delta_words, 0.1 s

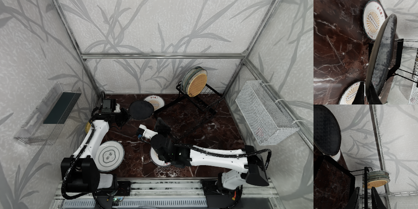R 12 574 367, -12 11 99, 24 -96 14, 18. L -165 692 472, 46 71 53, 62 -69 38, 6. Camera 897, 0 77 64, 100 0 0

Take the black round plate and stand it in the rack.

R left 24 down 11 near 20 tipaway 1 ccw 5 tipright 10 open 1 L right 50 up 82 near 37 tipaway 10 cw 18 tipright 1 close 6
